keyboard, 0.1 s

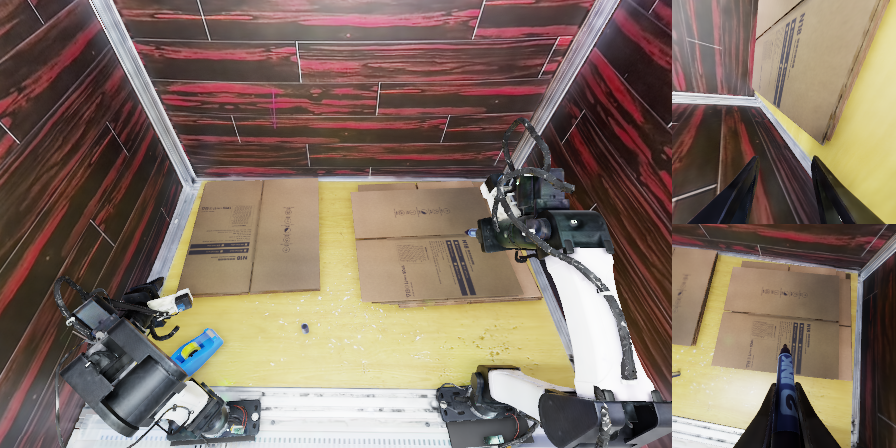R 316 581 417, -8 82 57, 99 0 15, 18. L -451 780 386, 6 48 88, 21 85 -48, 54. Camera 874, 0 79 61, 100 1 0

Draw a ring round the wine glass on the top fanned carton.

R> x18 L> d12 r5 w2 k1 l2 z5
